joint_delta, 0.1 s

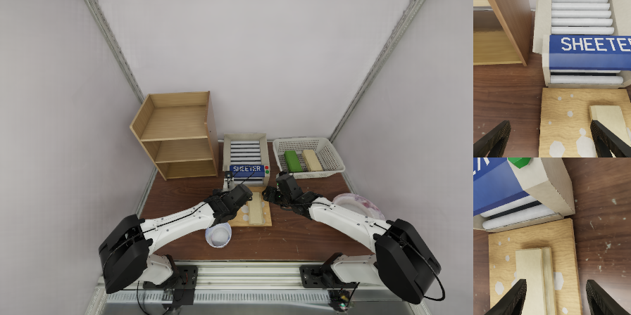R joints 32 82 45 -15 1 45, 312 -113 86, 52 30 -80, -10 -90 -41, 60. L joints -53 88 56 -23 -39 -40, 309 78 135, 77 3 -64, 2 -100 -2, 90. Camera -42 39 795, 64 1 -77, 0 -100 -1

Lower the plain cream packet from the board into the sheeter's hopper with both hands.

R411490449610326482492 L453565585381516411500
